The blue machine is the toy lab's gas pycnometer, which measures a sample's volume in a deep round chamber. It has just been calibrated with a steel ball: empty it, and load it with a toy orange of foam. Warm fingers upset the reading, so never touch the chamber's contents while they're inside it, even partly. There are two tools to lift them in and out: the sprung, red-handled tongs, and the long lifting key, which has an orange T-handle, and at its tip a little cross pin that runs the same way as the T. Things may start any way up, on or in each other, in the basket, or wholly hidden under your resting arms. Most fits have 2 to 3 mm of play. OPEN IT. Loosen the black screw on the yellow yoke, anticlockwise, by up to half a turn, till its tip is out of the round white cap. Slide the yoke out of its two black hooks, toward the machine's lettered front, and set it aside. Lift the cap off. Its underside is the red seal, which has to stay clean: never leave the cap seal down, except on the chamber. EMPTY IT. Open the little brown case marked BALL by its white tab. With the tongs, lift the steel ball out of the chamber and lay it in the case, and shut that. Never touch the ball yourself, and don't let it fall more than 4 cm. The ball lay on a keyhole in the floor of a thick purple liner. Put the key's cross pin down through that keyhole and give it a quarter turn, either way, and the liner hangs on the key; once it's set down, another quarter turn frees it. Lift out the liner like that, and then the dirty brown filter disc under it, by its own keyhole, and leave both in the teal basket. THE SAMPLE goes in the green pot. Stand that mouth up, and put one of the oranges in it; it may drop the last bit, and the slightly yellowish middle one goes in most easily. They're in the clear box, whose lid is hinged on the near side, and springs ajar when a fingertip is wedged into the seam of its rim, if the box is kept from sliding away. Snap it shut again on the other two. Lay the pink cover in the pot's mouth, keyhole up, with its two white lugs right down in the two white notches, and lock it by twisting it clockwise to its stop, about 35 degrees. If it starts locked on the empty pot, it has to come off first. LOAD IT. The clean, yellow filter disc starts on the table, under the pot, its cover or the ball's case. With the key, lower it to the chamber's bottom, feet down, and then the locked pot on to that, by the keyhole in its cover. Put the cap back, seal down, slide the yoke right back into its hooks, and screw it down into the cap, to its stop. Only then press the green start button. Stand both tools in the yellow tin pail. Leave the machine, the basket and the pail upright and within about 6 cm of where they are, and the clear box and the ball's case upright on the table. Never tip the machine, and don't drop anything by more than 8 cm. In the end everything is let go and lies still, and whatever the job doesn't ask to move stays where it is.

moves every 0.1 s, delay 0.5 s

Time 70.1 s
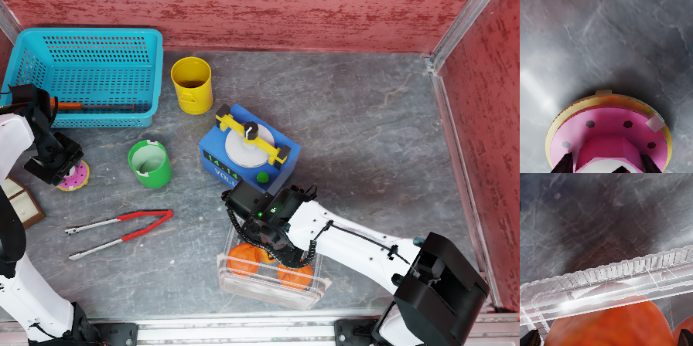C567 R517704296501600504589500455080 L401708337495600504552499585036

R500499500500500500495
R500499500500500500494
R500499500500500500494
R500499500500500500494
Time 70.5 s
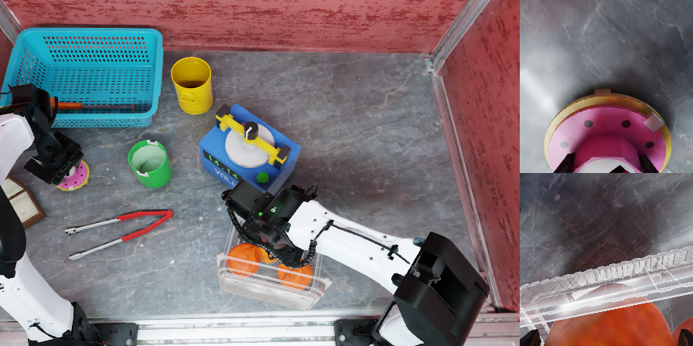C567 R517704296501600504589500455080 L401708337495600505552499585036

R500499500500500500494
R500499500500500500494
R500499500500500500494
R500499500500500500494
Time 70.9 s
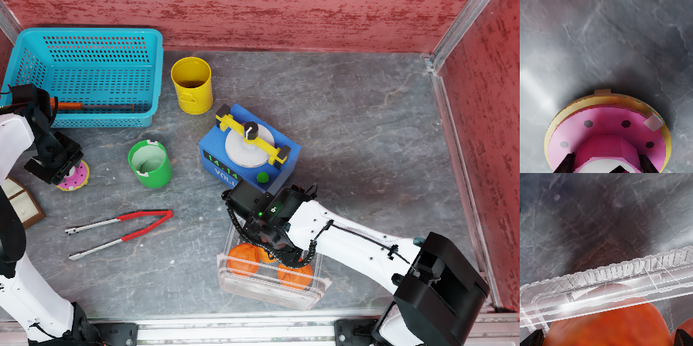C567 R517704296501600504589500455072 L401708337495600505552499585036

R500500500500500500494
R500499500500500500495
R500499500500500500495
R500500500500500500507
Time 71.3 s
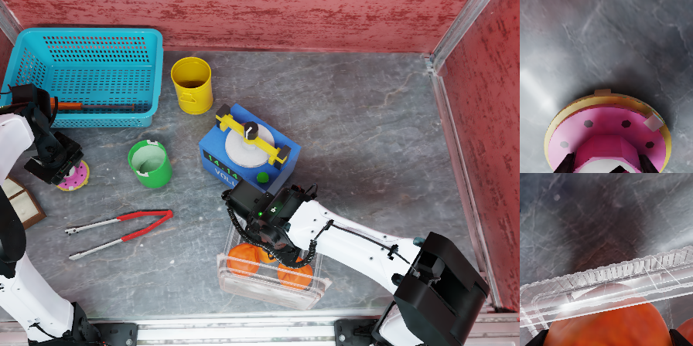C567 R517704296501600503589500455066 L401708337495600505552499585036

hold
hold
hold
hold
hold
